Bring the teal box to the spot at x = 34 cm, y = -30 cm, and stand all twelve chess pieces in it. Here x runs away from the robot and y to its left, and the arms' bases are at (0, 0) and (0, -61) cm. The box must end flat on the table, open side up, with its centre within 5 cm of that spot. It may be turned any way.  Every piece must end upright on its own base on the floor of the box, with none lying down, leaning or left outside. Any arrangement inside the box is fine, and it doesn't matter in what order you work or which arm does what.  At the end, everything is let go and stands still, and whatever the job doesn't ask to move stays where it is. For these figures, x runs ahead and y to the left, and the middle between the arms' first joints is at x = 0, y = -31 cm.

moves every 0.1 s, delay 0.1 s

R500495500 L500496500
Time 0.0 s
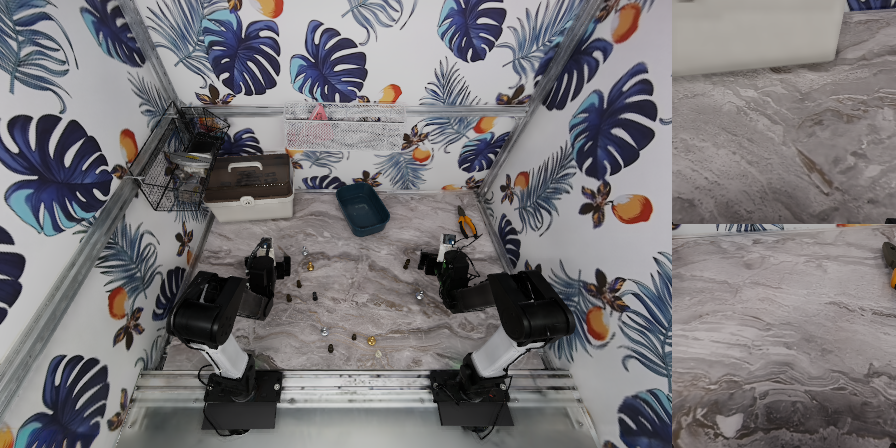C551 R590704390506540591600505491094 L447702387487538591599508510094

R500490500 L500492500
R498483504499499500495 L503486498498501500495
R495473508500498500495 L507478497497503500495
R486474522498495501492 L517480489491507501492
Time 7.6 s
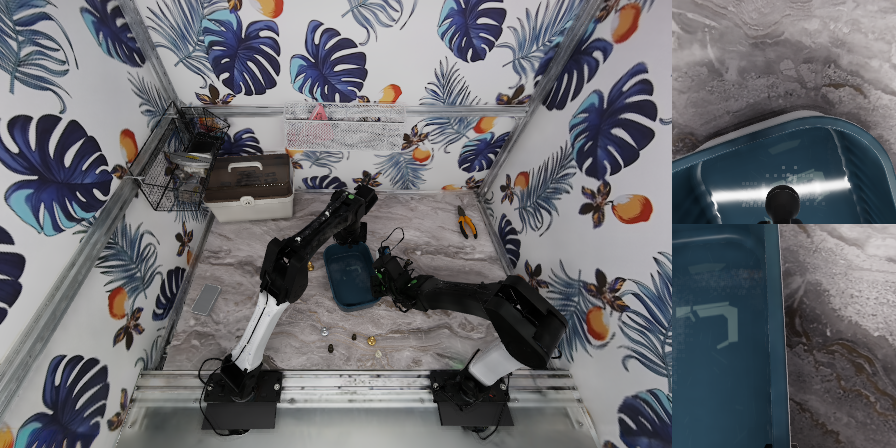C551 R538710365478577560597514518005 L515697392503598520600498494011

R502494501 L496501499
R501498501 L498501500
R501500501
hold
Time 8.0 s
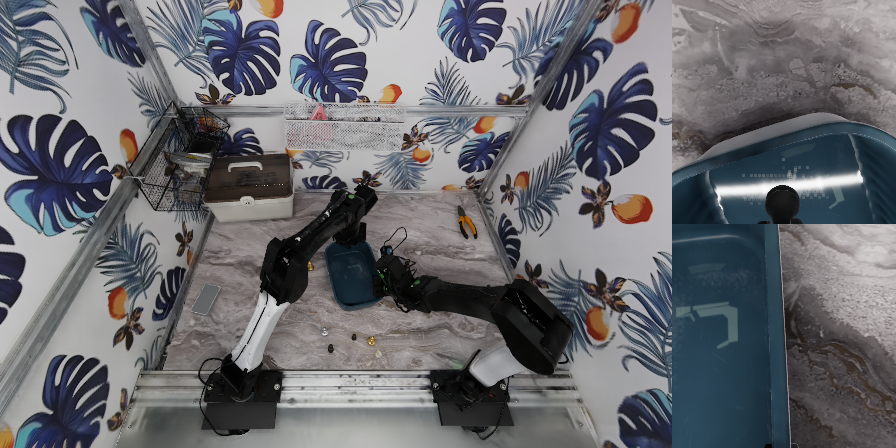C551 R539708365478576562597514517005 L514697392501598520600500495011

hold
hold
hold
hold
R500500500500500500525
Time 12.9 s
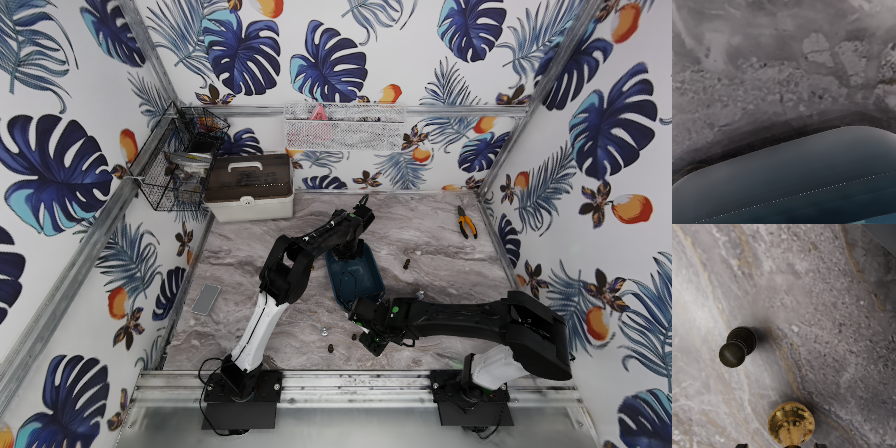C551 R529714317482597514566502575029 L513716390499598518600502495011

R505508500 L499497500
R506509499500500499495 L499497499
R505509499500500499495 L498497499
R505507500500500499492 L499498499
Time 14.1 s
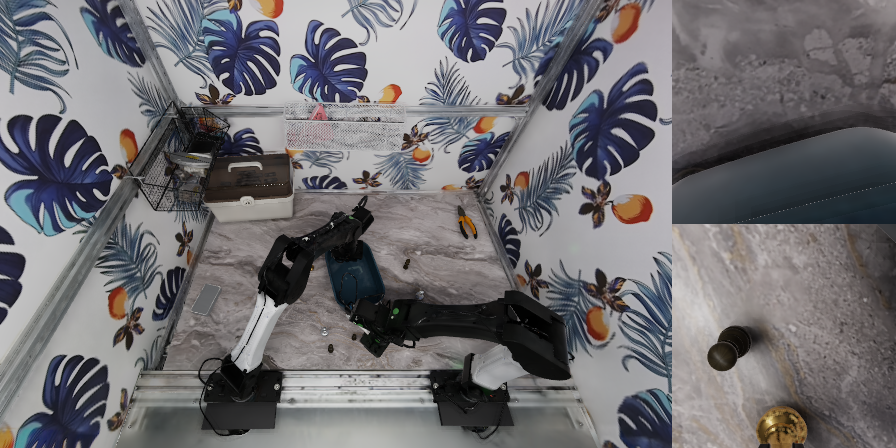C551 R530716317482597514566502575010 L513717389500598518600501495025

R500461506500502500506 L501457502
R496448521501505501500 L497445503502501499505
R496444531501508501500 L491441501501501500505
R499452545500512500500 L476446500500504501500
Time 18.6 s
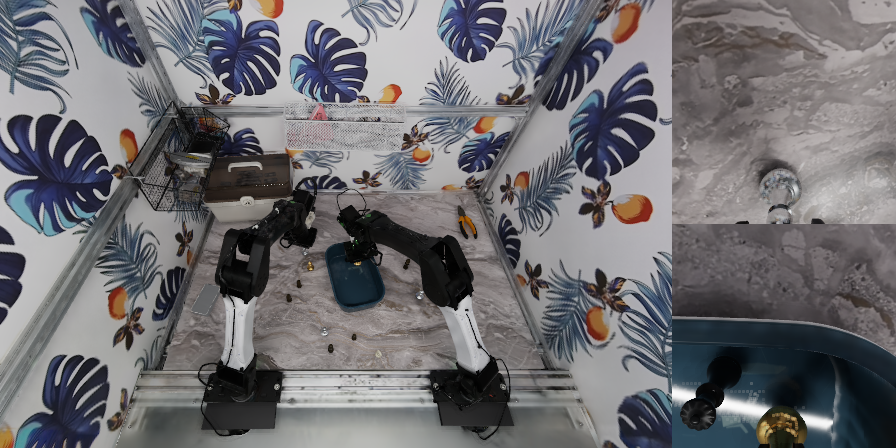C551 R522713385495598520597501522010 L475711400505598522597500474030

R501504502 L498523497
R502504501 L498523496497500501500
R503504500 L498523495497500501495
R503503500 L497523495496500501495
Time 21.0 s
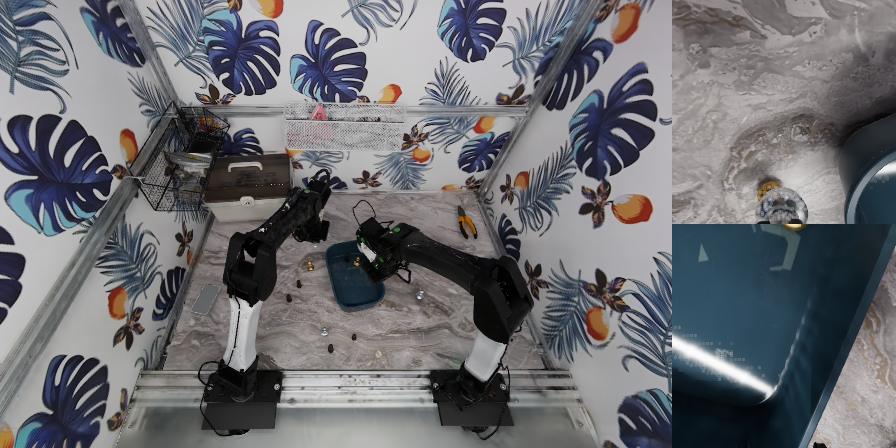C551 R535698356492598515584498554029 L488698393502599516599500488012

R474495431502466506500 L540487477504469500500
R470503433501468505500 L537492480504469500500
R468512440501472505500 L526499485503474501500
R466515447501476505500 L517505489502478502500
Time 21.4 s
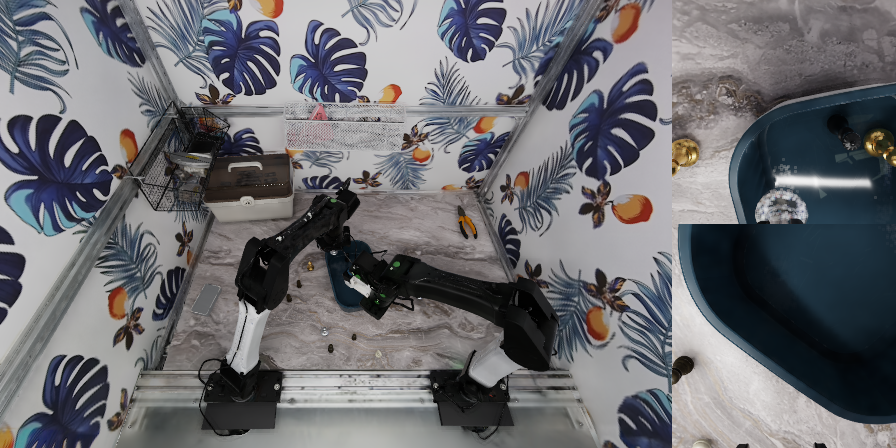C551 R529700333486598512560499580029 L503696385500598518599498511012

R471511462501482506500 L506505495501485503500
R474506474501487506500 L499501499501489503500
R483502487500493505500 L497497501502493503500
R490501493500496503500 L497495501502496503500
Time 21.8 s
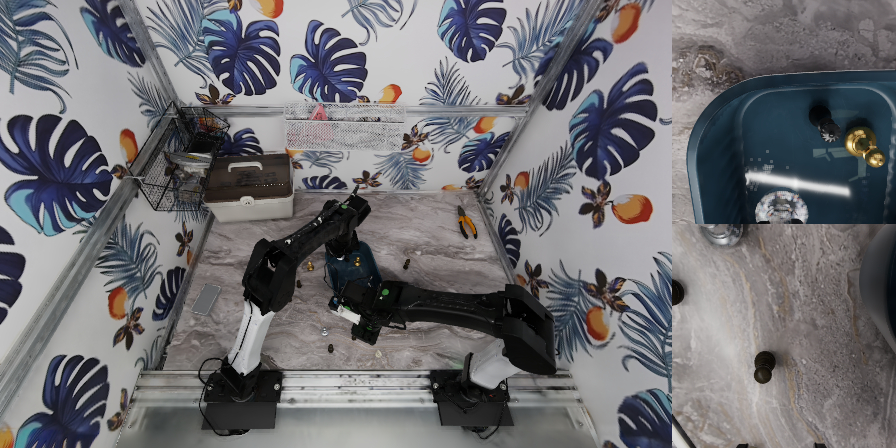C551 R522704320482598510544499590029 L506698382497598518597498524012

R495500494499497502500 L497496501502497503500
R496499494499497502500 L498496501501498503500
R497499494 L498496500
R497499494 L498498500
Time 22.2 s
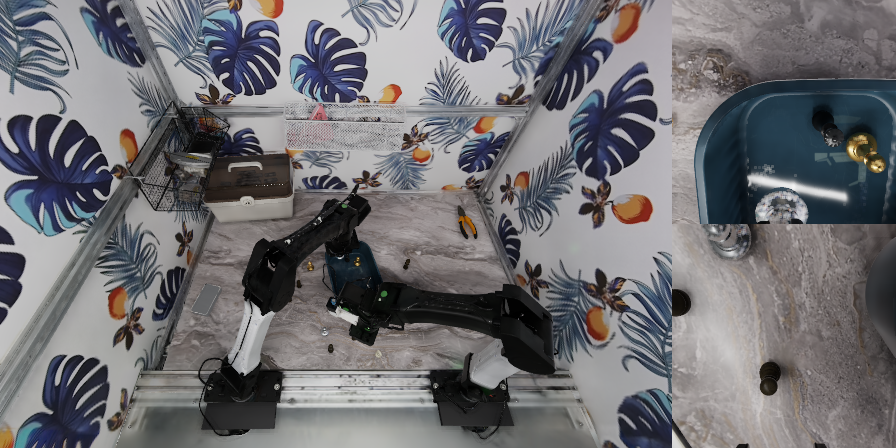C551 R521705320480598510543500590029 L506697383496598519596499526012

R497498495 L498501498
R498498496 L499502499
R499498498
hold
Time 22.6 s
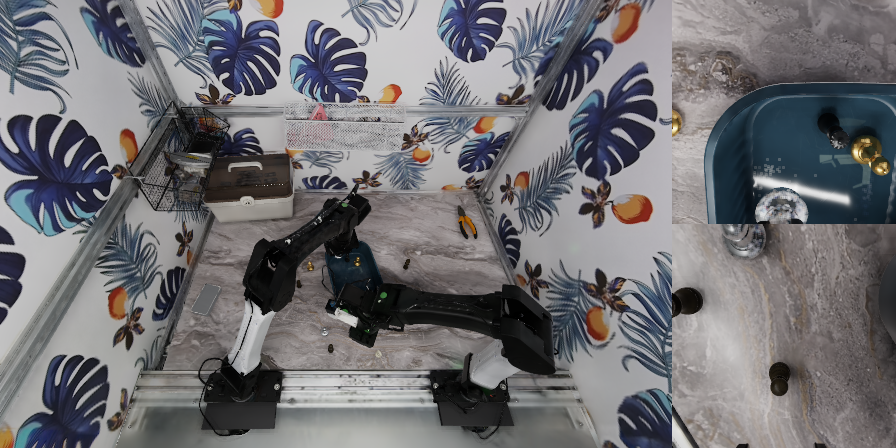C551 R520705319480598508541501591029 L505697383494598519596501527012

hold
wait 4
R499506501 L501508500
R498514501 L501517500
R496525502 L501529500
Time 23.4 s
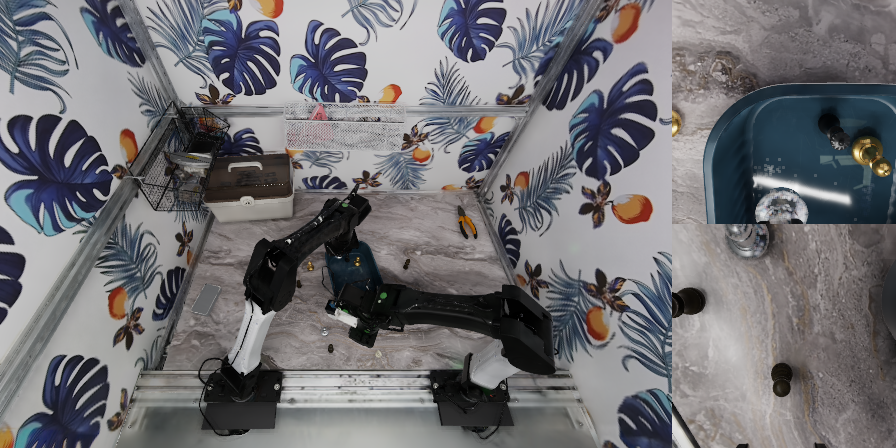C551 R520705319479597508541501591029 L505697383494598519596501527012

R493533503 L501537499
R492534503 L502538501
R491531504 L504537503
R492521504 L504531503
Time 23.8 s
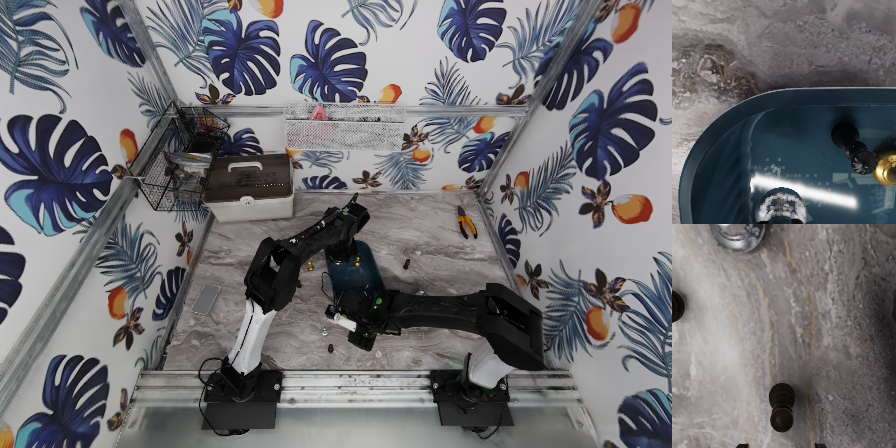C551 R520714319480598508541501591029 L504707382493598518596502527012

R492515504 L503525503
R495511503 L503516502
R497509502 L502509501
R500508501 L501507500
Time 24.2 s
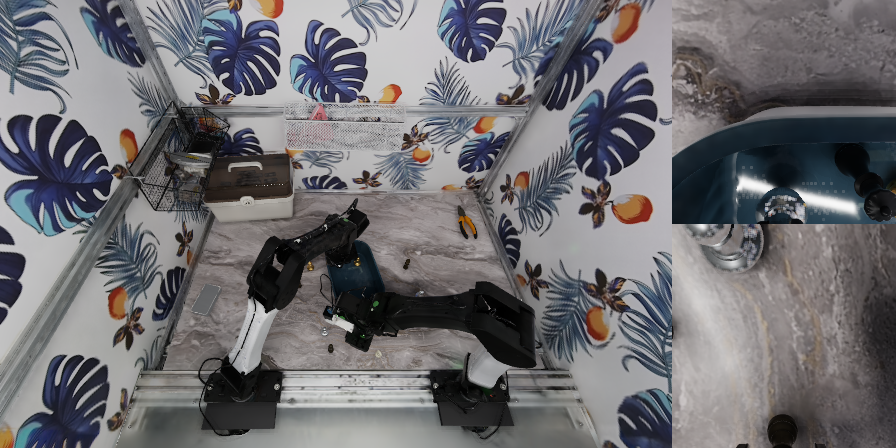C551 R518717320478597509541501591029 L505713383494598519596501528012

R501507500 L500507498
R502508500499501498495 L499507497
R502508500499501498495 L498507497
R502507500499501498492 L498507497
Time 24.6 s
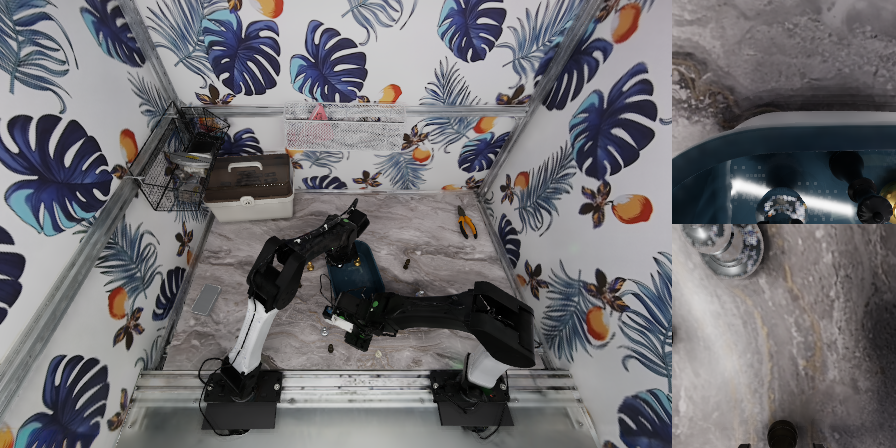C551 R517718320478597509541501591026 L506714384494598519596500528012

R501504500500501498492 L500506498
R500501500500501499492 L501504500
R500500501500501500492 L501503500
R500499501500500500493 L500502500500500499514
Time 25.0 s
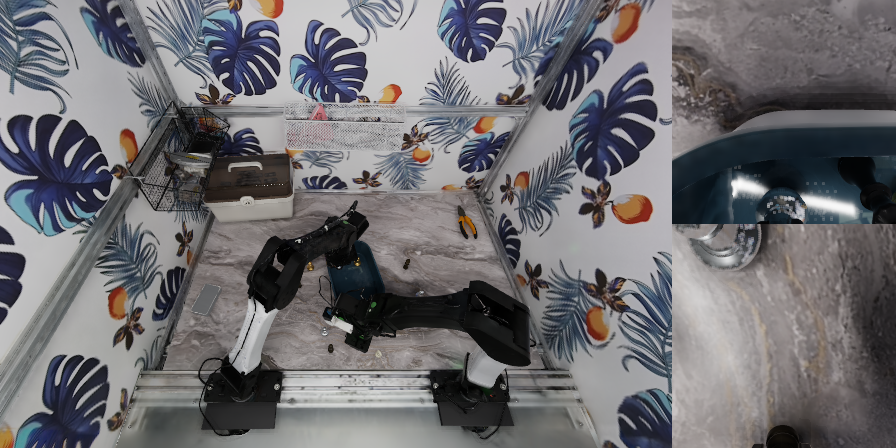C551 R518719319480598508541501591014 L505715383494598519596500527012

R500499501500500500494 L500502499500500500513
R500493501500500500495 L500495499500500500508
R500487501500500500495 L500488499
R500473500500500500495 L500474499
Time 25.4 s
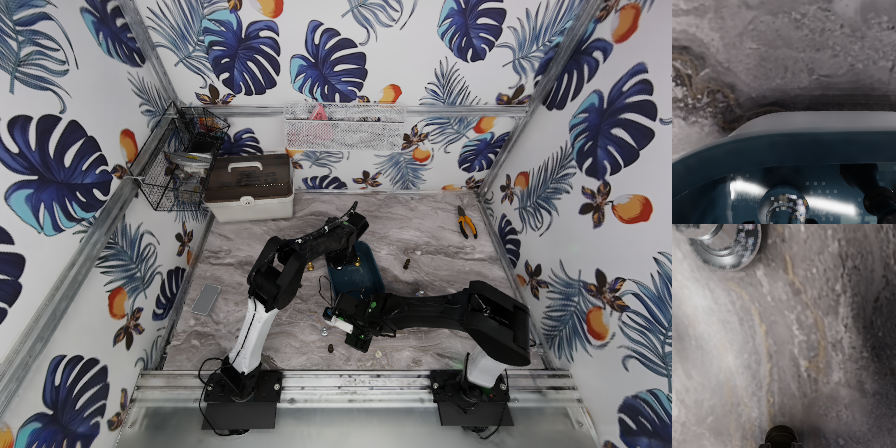C551 R518719319480598508541501591010 L505716383494598519596501527024

R499460501501500501506 L500461499
R502448504501502502500 L499447499501501499506
R507441507501504502500 L496440496501502499506
R523446519500510500500 L483439485501506499500
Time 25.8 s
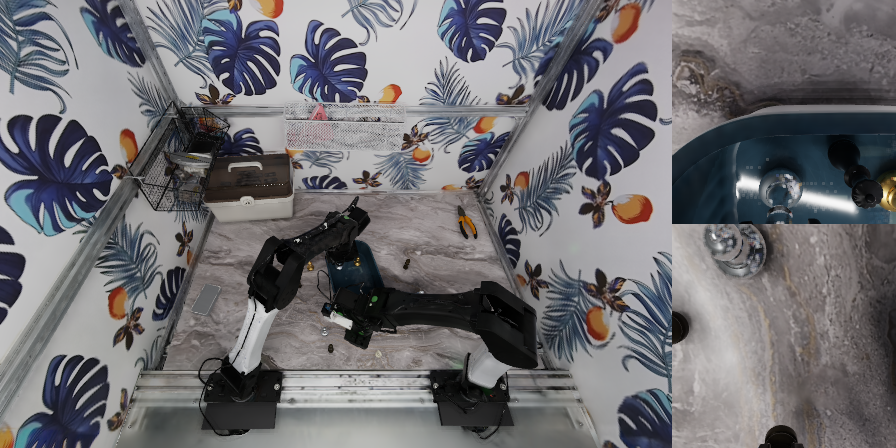C551 R517710320479597508541501591010 L506710383493598518596501527028

R536453529500516499500 L472439477501510499500
R543469543499523498500 L460453467501516499500
R540481549499526498500 L451471461500520499500
R522491554500529499500 L444494458500523500500
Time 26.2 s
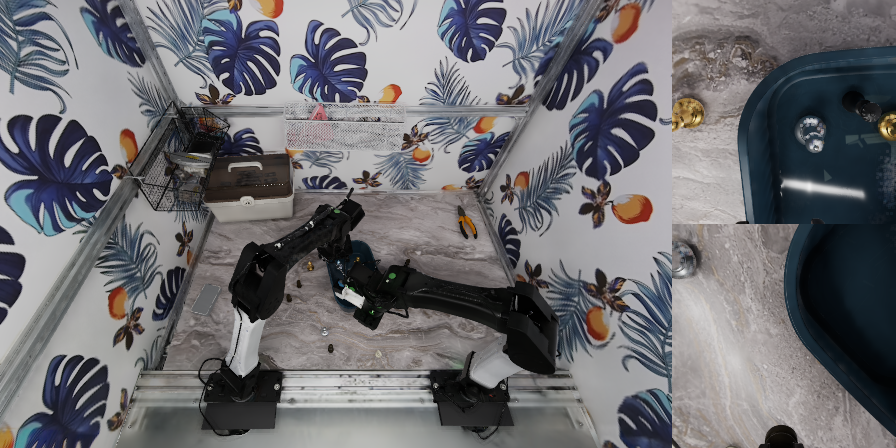C551 R525699331481597512556501583010 L498696376495598519598502518029

R507497557500530500500 L447505461501526498500
R489503555500529500500 L452509465503528496500
R480505552500528500500 L456509470505528495500
R478501540501523500500 L463507475506527494500
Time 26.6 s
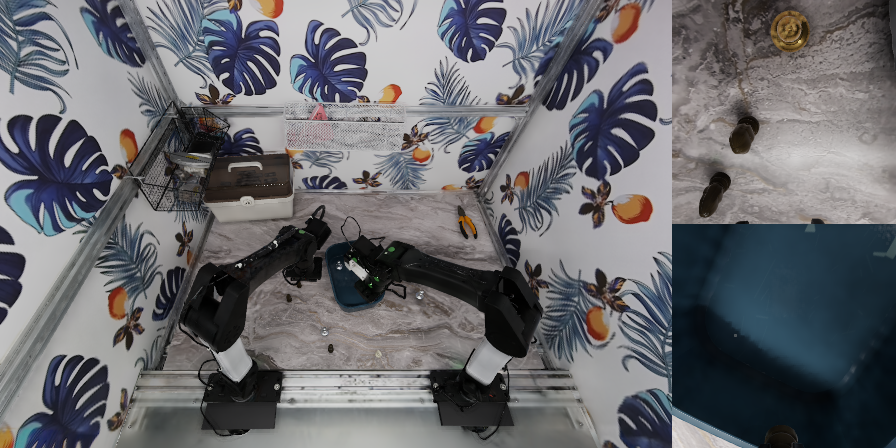C551 R526699349485598515578502563010 L477701359495599514600505497029

R481498531502518500500 L468507479506526494500
R493496517501512500500 L479503487506521494500
R500495509501508499500 L487501492506518495500
R504496504500505499500 L498496500505513495500
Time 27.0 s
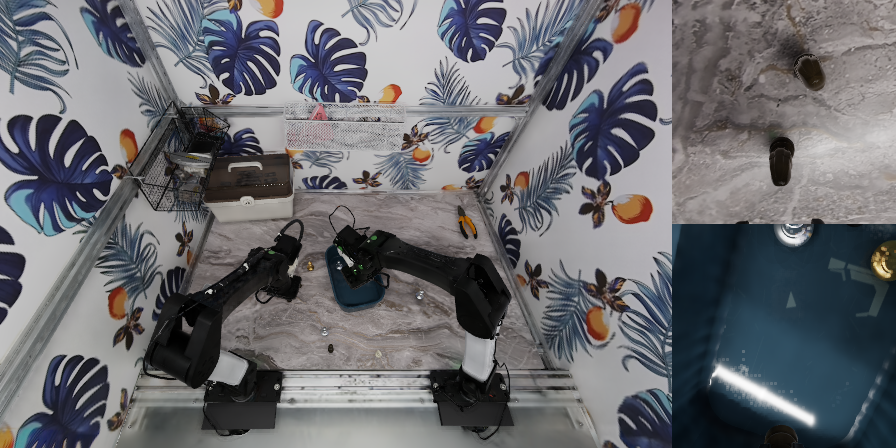C551 R519700357487597518587503550010 L465706350500599515597503478029

R504496504501503499500 L502494503505509496500
R503496504 L505492505504505496500
R503496505 L504493504504503496500
R503496504 L504493503503502496500
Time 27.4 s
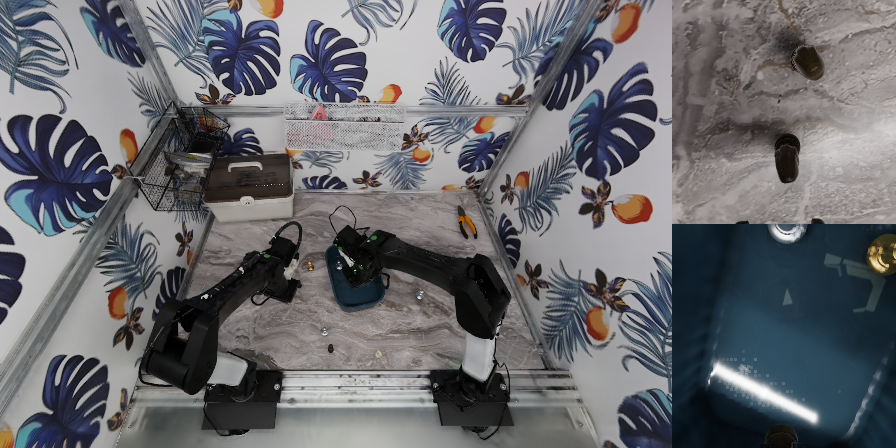C551 R519700357488598518588502548010 L464707349502599516595503470029

R502496504 L504493503503501496500
R502498502 L503494502503501496500
L502495501502500497500
L501498500
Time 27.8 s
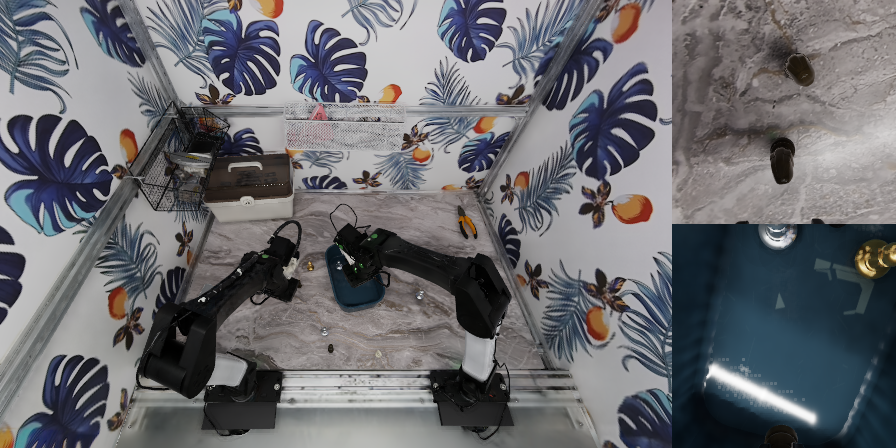C551 R520700358488597519588501547010 L465705350505598519595501469029

hold
hold
hold
hold
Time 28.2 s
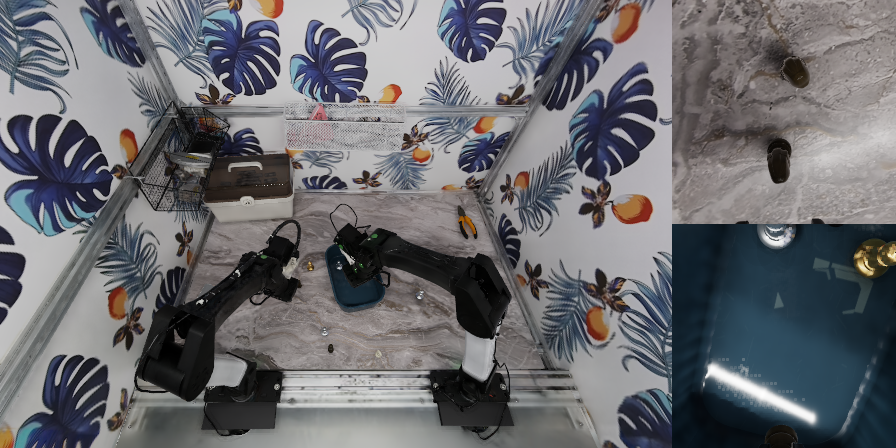C551 R520700358488597519588501547010 L465705350506598519595500469030

R500509500 L500508501
R500517500 L500515503
R499529500 L501524504
R500538500 L502530507
R498541501 L502529508
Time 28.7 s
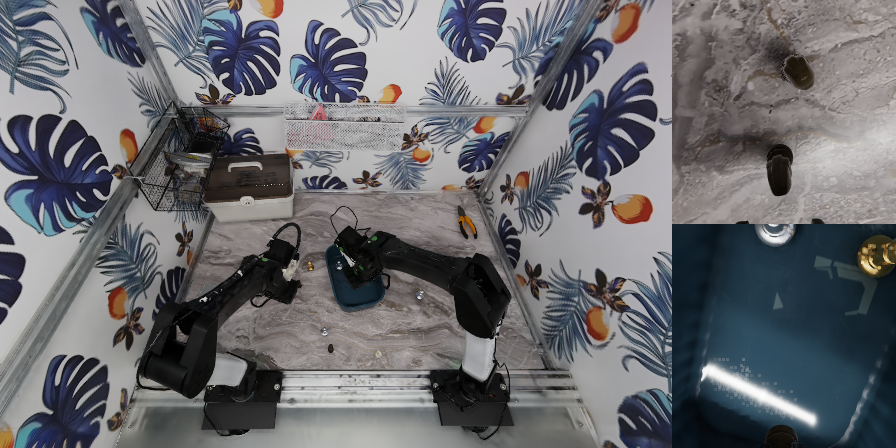C551 R520703358489597519588501547010 L465709350506598519595500469029

R497541502 L503524510
R496533503 L503516510
R497525503 L503511509
R497516502 L502507505
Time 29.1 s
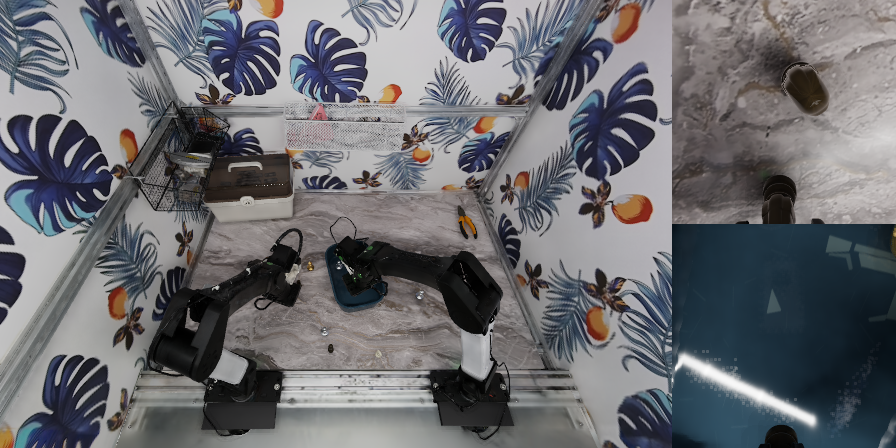C551 R521714358490598518588501547010 L465716351506598519595500469030

R498510501 L501505503
R499509500 L500504501
R501509499 L500504500
R501509498 L500505499498500501495
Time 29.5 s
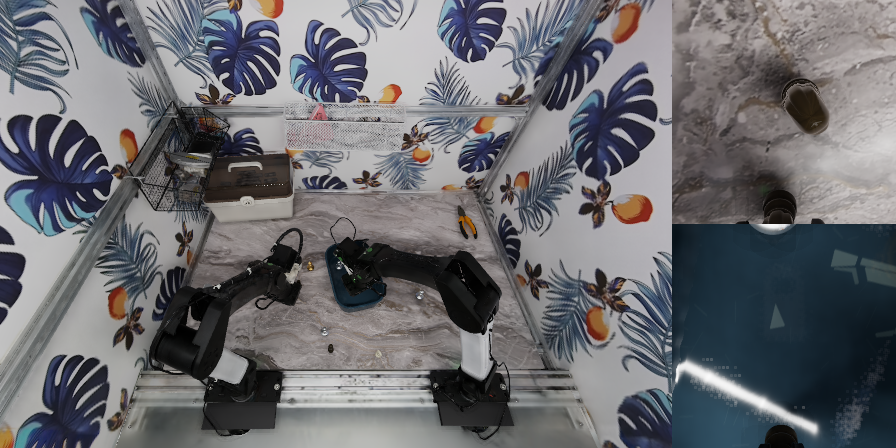C551 R520715359488597520588502547010 L466717353507598520595500469030

R502509497 L500505499498500501495
R502509497 L500504499499500501492
R501508498 L500501500500500501492
R499505500 L500500501500500501492
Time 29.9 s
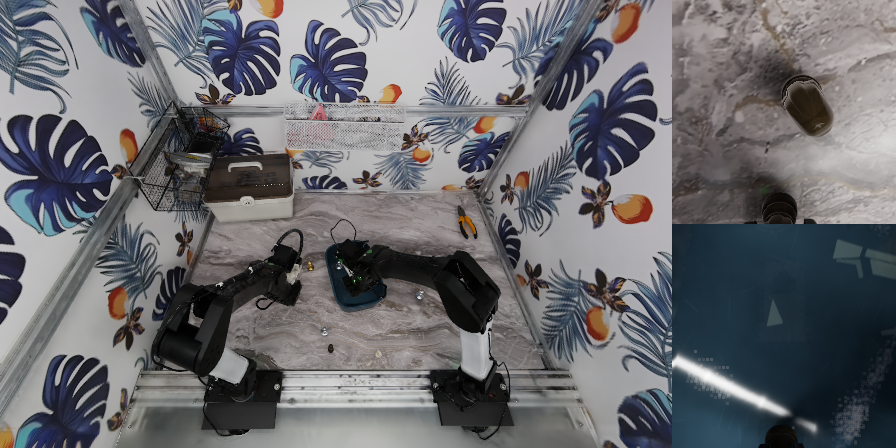C551 R520717358488597519588501547010 L466718352506598519595500469021

R499503500 L500500500500500501492
R499501500500500500514 L500500500500500501493
R499501500500500500513 L500499500500500501494
R500494499500500500508 L500493500500500500495
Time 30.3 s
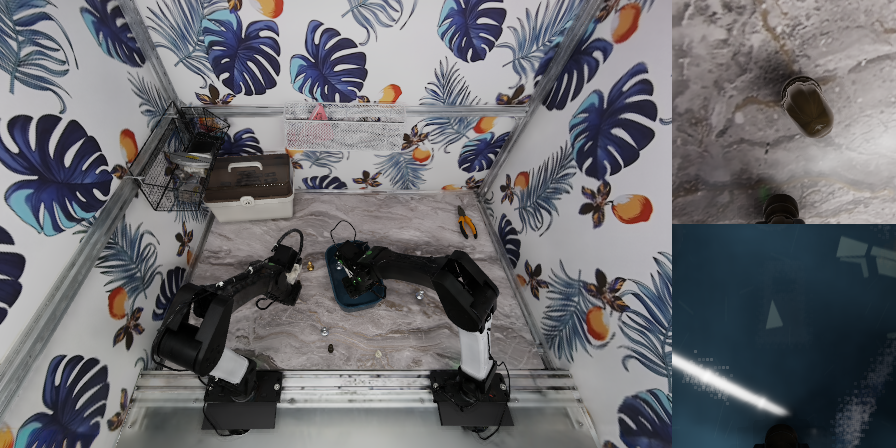C551 R520718358488597519588501547019 L466718352506598519595500469014

R500488500 L499487500500500500495
R500474499 L499474500500500500506
R500461500 L500461501
R501446501501501501507 L507450503502502500500
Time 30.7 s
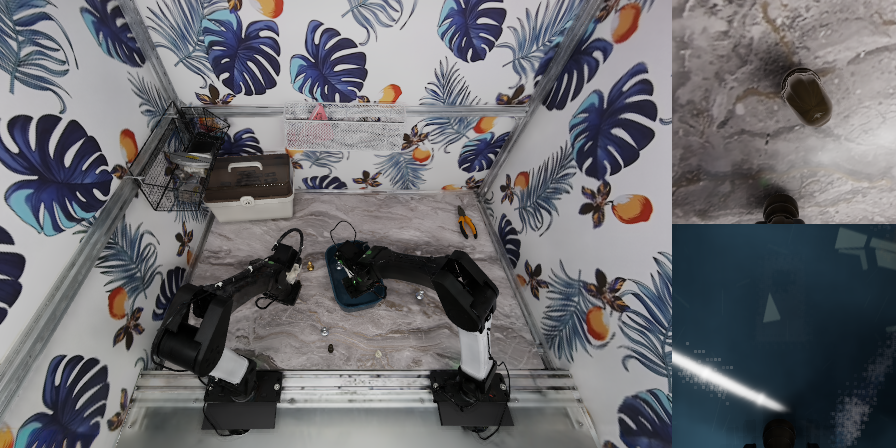C551 R521718358489598518588501547023 L465717351506598517595500469013

R504436500501501501507 L511447502501504500500
R519435496501504501500 L525455501499509500500
R533438493501508501500 L537462500498513501500
R552453489500512500500 L553476503498518501500
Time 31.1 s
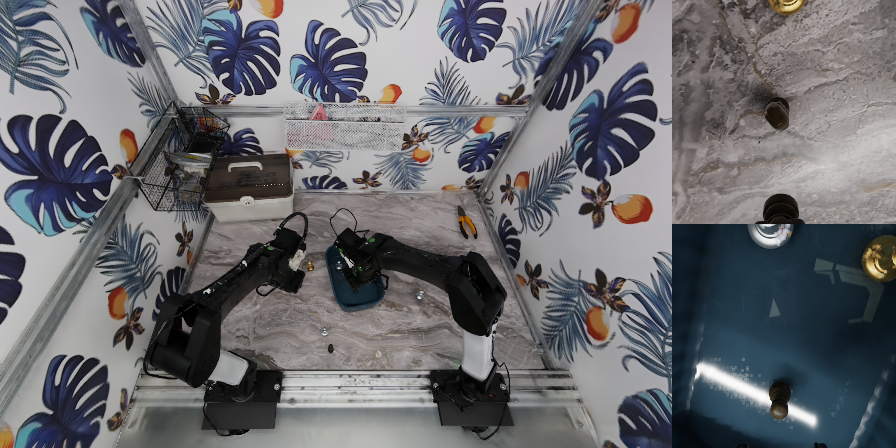C551 R521703359489597519589501545029 L472700356508597521593500463013

R562465487500515500500 L563489507497521502500
R572482484499517499500 L570497511497524502500
R574491484499518499500 L575497514498526502500
R573500485499518499500 L576495516500527501500
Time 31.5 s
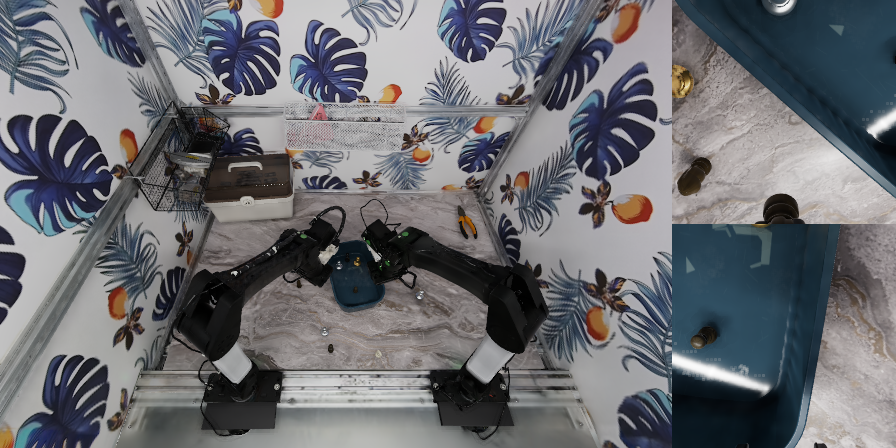C551 R541695357492598521595501530029 L494697360511598517582501443013

R569505487501517500500 L576494515500527500500
R560511490502515501500 L567498511500525500500
R552515494503513501500 L559501509499523500500
R535511498504508502500 L542504503498518501500
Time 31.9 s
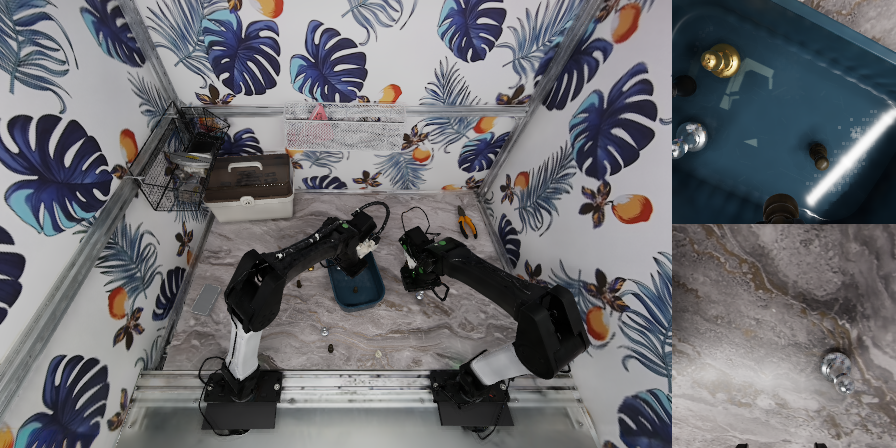C551 R565700352499598518600500509029 L520697367516598516564502423013

R523508501505505502500 L529504501497514501500
R509499504505501502500 L514502497497509501500
R501494505505499503500 L505499496497506500500
R497491505505498502500 L502498495498504500500
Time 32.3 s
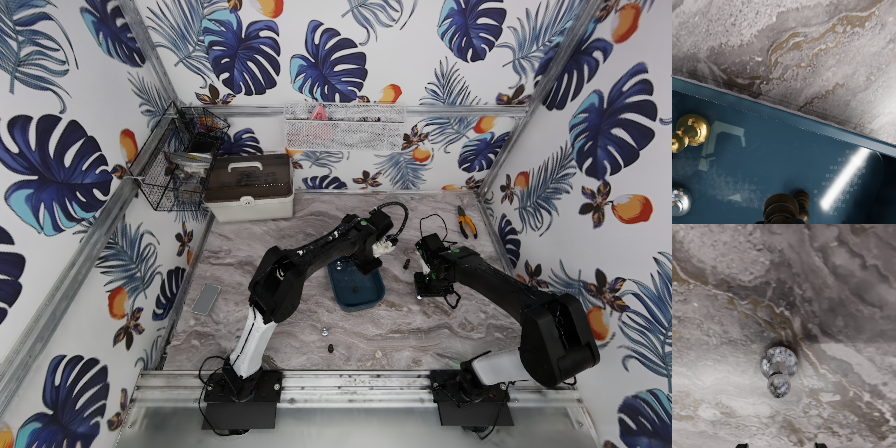C551 R574705351501598518600499500029 L529699369516598513554502416013

R497492503504498502500 L502497496498503500500
R498492501503498502500 L502497496
R498492501503498502500 L503497497
R498493500502498502500 L503498497
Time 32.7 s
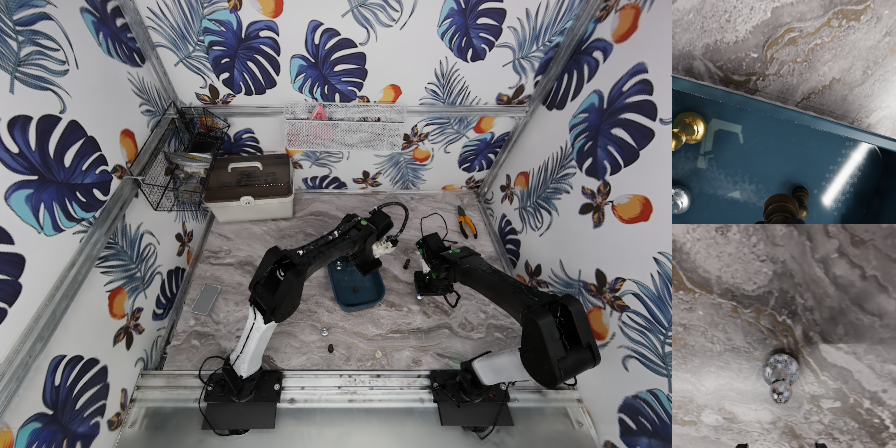C551 R574704352500598520600500501029 L529699369516598512552502415013

R499496500 L502500498
L501501498
hold
hold
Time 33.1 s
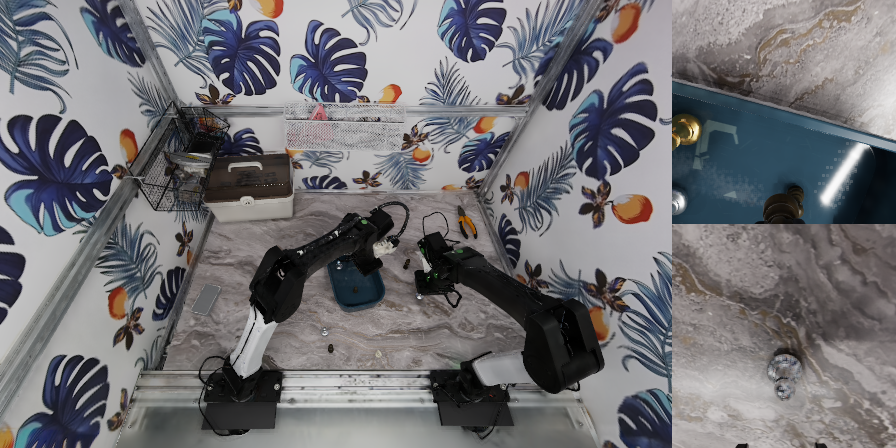C551 R573703353498598522600501503029 L530698368517598511551501414013

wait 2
R500507501 L501509500
R501514502 L501518500
R501524504 L501529500
R501532507 L500538500
R499532509 L501539501
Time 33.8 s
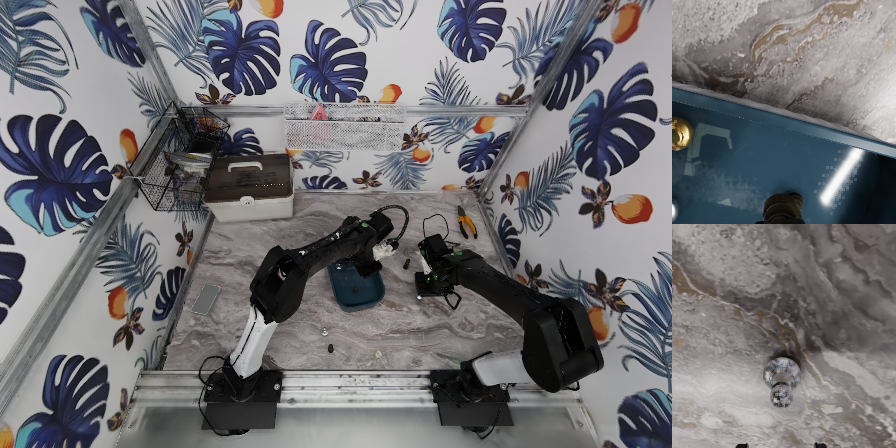C551 R574707352498598522600501502029 L530703367516598510551500414013

R498528510 L503538503
R497519510 L504529504502499498500
R498514509 L504522505502499497500
R498509506 L503513504502499498500
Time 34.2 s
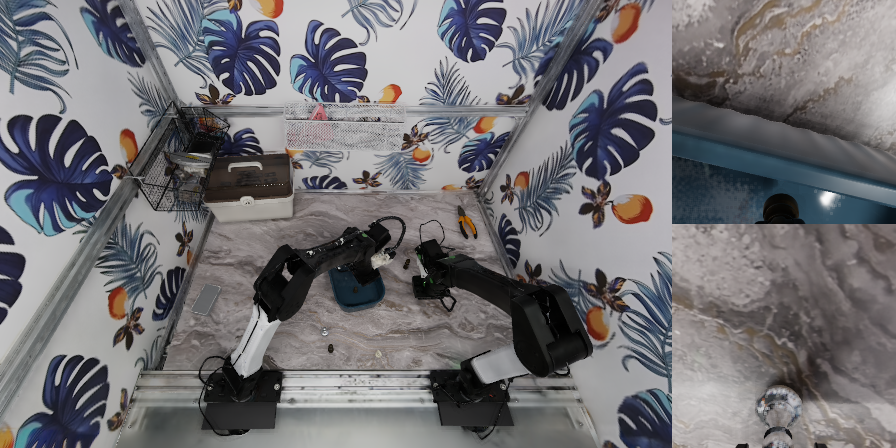C551 R574714354499598521600501502029 L529714367515598509551500414013

R499507503 L502508503
R500506501 L500505502
R500507500 L499505500
R500507499499500499495 L498506500
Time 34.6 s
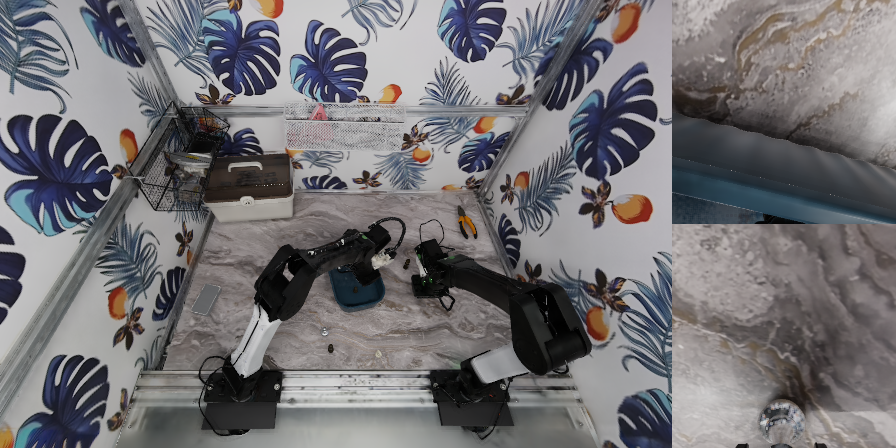C551 R574714355498597523600501502029 L531715368517598510551500414013

R500506499499500499495 L498505499
R500504499500500499492 L499505500
R499501500500500500492 L499504500
R499500500500500500492 L500503501
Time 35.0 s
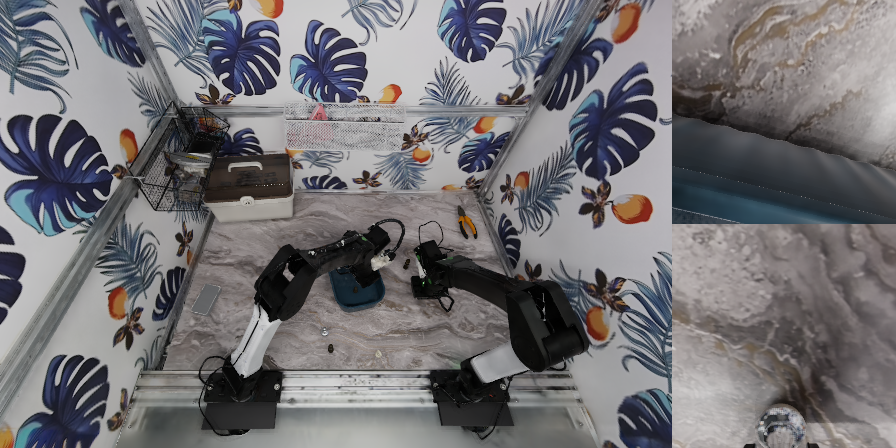C551 R574716355498598522600501502021 L530716367517598510551500414013

R500500500500500500492 L499503500
R499500500500500500493 L499502500500500500515
R500500500500500500494 L499502500500500500515
R500494500500500500495 L499495500500500500510
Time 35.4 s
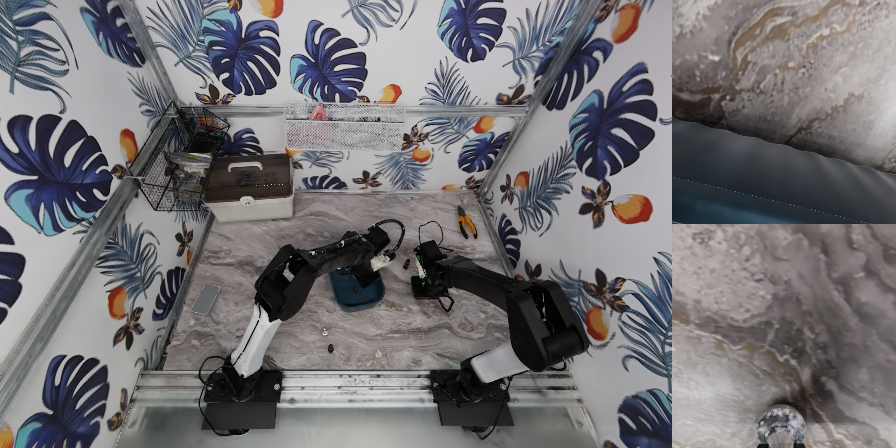C551 R574716355498598522600501502011 L530717367517598511551500414023

R500488500500501500495 L499489500
R500474500500500500495 L499475500
R500461501500500500506 L499462500
R500449502 L498447498
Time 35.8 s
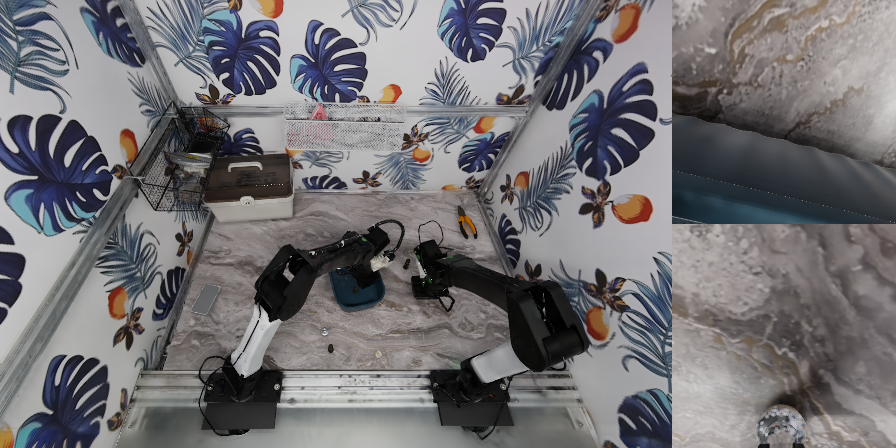C551 R574714355499598521600501502011 L530716367516598510551500414028

R500446499 L495439495
R499453496 L484439482501499499500
R497460494 L476439472501498499500
R485473498498498499500 L466450459501496499500
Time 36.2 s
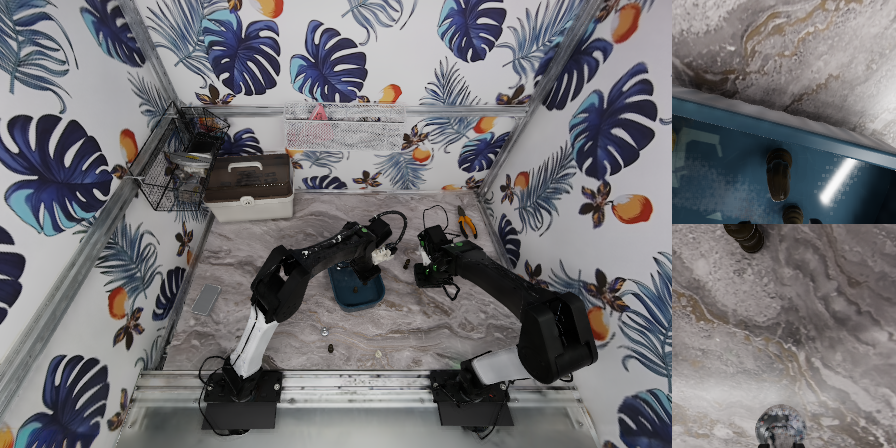C551 R573700358498597524600502502011 L529704366516598510551500414028

R474482503498497499500 L458466450500495500500
R460491511499496499500 L452482445500494501500
R453496518499496499500 L451489446501493500500
R446495524500496499500 L454496450503493498500
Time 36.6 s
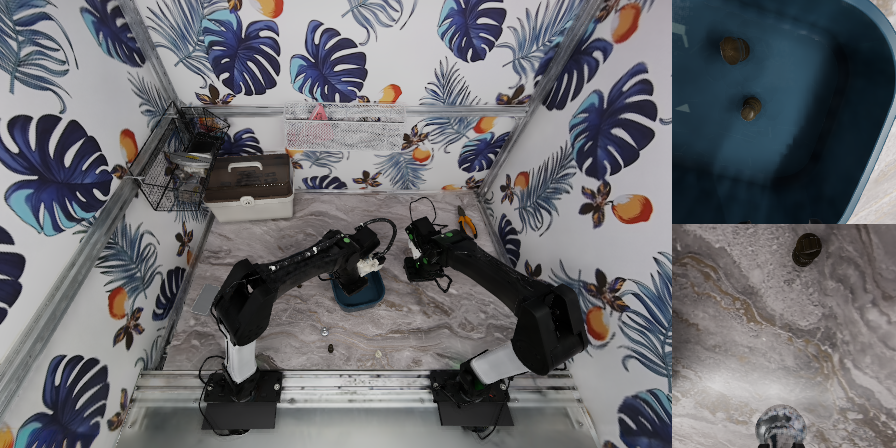C551 R563695360496598522600502509011 L515697348514599508553499415028

R442493528501496499500 L458501453504492497500
R442492528501497499500 L464508460505493497500
R444494526501497499500 L469514465505493497500
R452497522500497499500 L478512477505493497500
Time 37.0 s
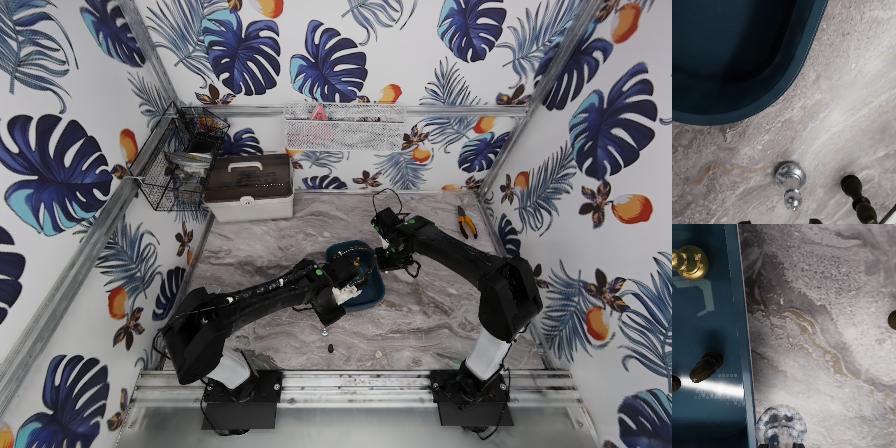C551 R542695369494597522599503517011 L500701330513599507556498417028

R458500519500497498500 L485508486505494497500
R470502512 L496500498505495496500
R479502508500499498500 L500496504505496496500
R492500502 L502493506504497497500
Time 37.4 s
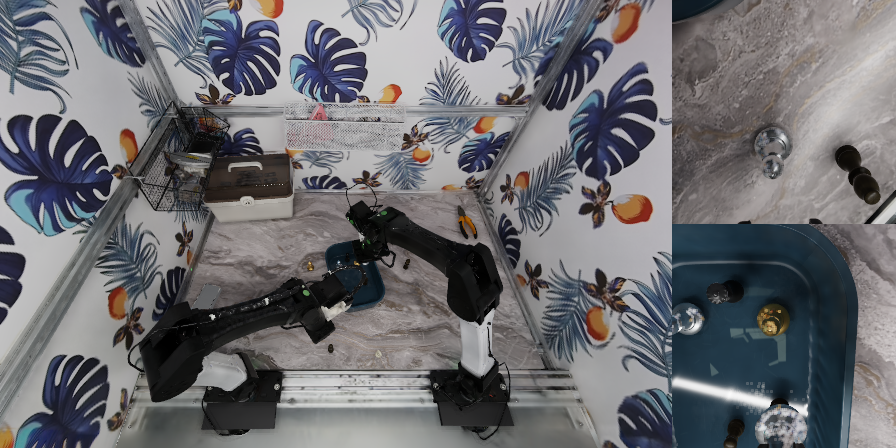C551 R527697375492597522598503521011 L495705323514599508559499419028

R498497501 L501492505504497498500
R501496501 L499493504504498498500
R501495501 L499493504504498498500
R500495501 L499494503503499498500
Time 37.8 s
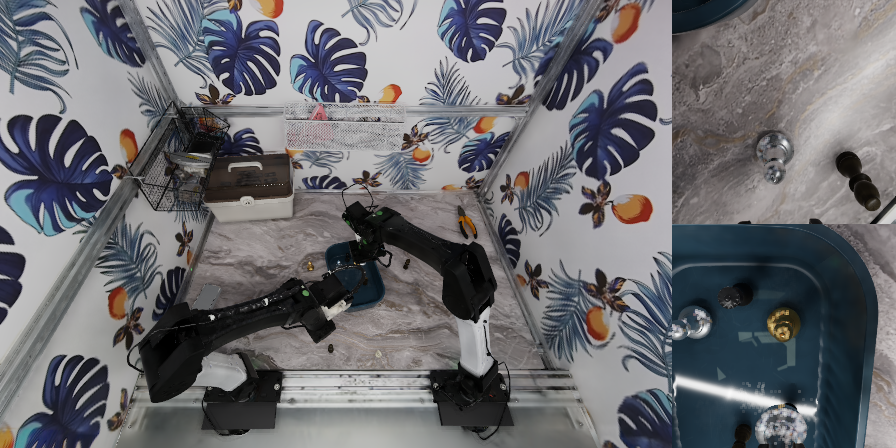C551 R525698376492598521598503522011 L496705324515598510560499420028

R500495501 L499497502
R500497501
hold
hold
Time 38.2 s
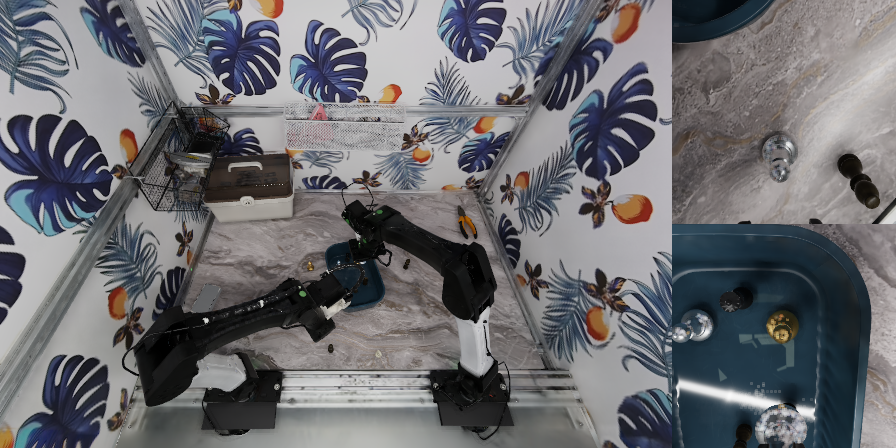C551 R525696376493597522598502521011 L496703325516598512560500420028

hold
hold
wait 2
R499508500 L501507501
R499517500 L502514502
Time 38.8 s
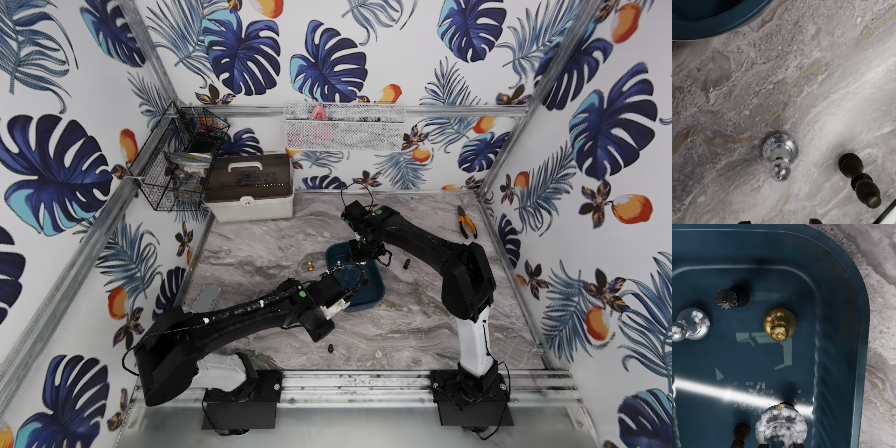C551 R526697376494597522598501521011 L495704325516598512560500420028

R499528500 L503523503
R500538500 L505529504
R499540501 L507528505
R498539503 L508524506
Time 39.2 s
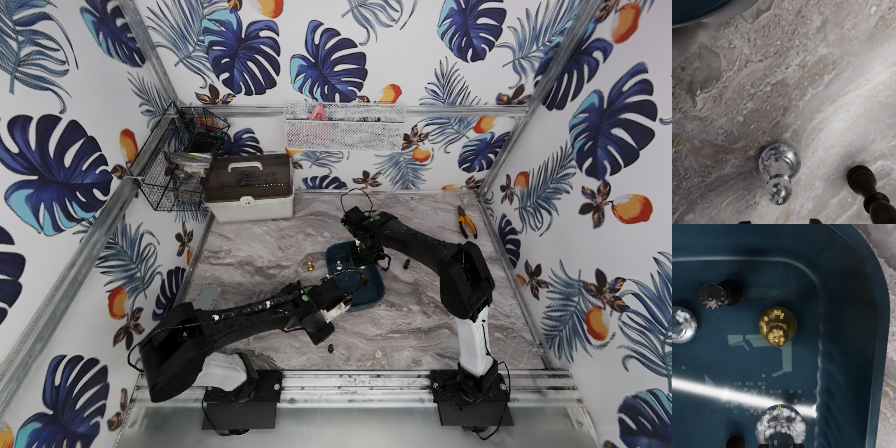C551 R526704375495598520598500521011 L495711324515598512560500420028

R497530504 L509516507
R497523505 L507512506
R497513504 L505507504
R498508503 L503505503
